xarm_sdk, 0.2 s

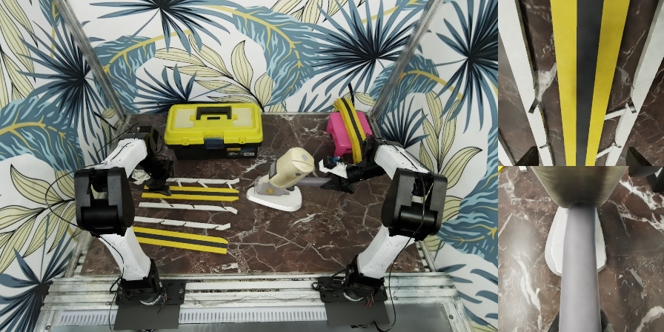R 314 -247 109, 7 73 -68, 99 -10 -1, 25. L 339 286 65, 1 -20 -98, 100 -5 2, 66. Camera -140 24 891, 56 -2 -83, -2 -100 1
right.set_servo_cartesian([313.7, -247.4, 108.8, -179.3, -47.4, 83.7])
right.set_gripper_position(244)
left.set_servo_cartesian([338.8, 286.5, 65.4, 178.7, 11.6, 86.8])
left.set_gripper_position(651)

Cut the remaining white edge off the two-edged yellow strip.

right.set_servo_cartesian([334.0, -231.4, 123.8, -169.3, -53.8, 73.9])
right.set_gripper_position(0)
left.set_servo_cartesian([338.7, 209.9, 60.5, 179.6, 12.1, 90.4])
left.set_gripper_position(650)
